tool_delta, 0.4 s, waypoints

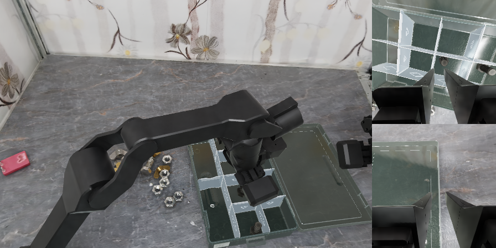R 416 636 434, -20 85 48, 98 14 16, 22. L 128 611 371, 12 98 17, 37 12 -92, 16. Camera 701, 0 76 64, 100 0 0

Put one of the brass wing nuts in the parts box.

R500500500500500500501 L400393505498489479501
